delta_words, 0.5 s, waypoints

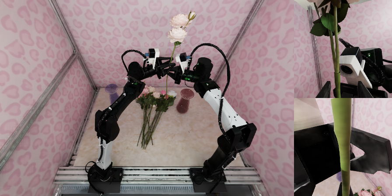R 99 422 542, -93 2 36, 36 4 93, 1. L 119 358 530, 93 -36 10, 15 10 -98, 39. Camera 885, -1 77 64, 100 2 0

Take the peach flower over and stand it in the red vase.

R right 25 up 5 near 5 tipaway 1 cw 10 close 1 L left 80 down 20 near 10 tipnear 1 ccw 1 tipright 1 open 1
